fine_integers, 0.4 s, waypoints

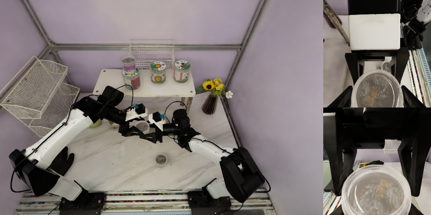R 241 11 263, 0 100 -8, 100 0 -1, 58. L 242 16 297, -1 -76 -65, -100 1 1, 69. Camera -133 -60 885, 64 -2 -77, -2 -100 1
24145,1111,26267,-12695,-12561,-11606,5761,24204,1554,29653,17055,-17040,7703,6854

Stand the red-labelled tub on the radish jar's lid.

24066,-620,26258,-12678,-12504,-11557,5572,24223,4359,30083,17110,-17105,7787,9260
